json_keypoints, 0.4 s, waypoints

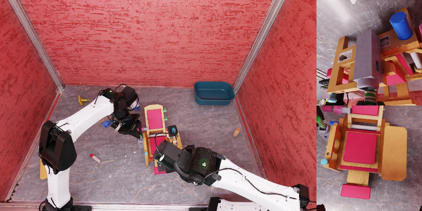R 173 -123 227, 61 13 -78, 26 -97 4, 87. L 296 20 146, -19 -46 -87, 93 -37 0, 10. Camera -117 -55 872, 63 -1 -78, 1 -100 2
{"right": {"points": [100.6, -139.2, 321.3, 159.7, -71.5, 225.3, 187.2, -175.3, 229.1]}, "left": {"points": [319.2, 75.0, 250.3, 310.5, 13.9, 146.3, 282.4, 25.2, 146.4]}}

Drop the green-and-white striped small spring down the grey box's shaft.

{"right": {"points": [101.2, -138.9, 321.3, 159.5, -70.4, 225.0, 187.5, -175.5, 228.6]}, "left": {"points": [318.1, 75.7, 254.2, 305.3, 15.9, 150.5, 286.7, 23.3, 150.4]}}
